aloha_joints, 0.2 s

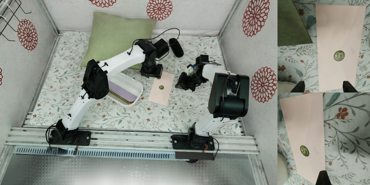R joints -5 93 52 -41 -32 15, 296 -240 50, 18 51 -84, -25 -80 -54, 0. L joints -50 140 134 -73 4 -36, 323 -105 92, 9 -20 -97, -27 -95 17, 51. Camera -191 -43 839, 49 2 -87, 4 -100 0
[-0.881, 2.442, 2.344, -1.270, 0.072, -0.634, 0.55, -0.086, 1.627, 0.903, -0.714, -0.557, 0.267, 0.00]

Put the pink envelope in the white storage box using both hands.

[-0.890, 2.462, 2.330, -1.233, 0.021, -0.655, 0.54, -0.083, 1.626, 0.906, -0.693, -0.568, 0.272, 0.00]
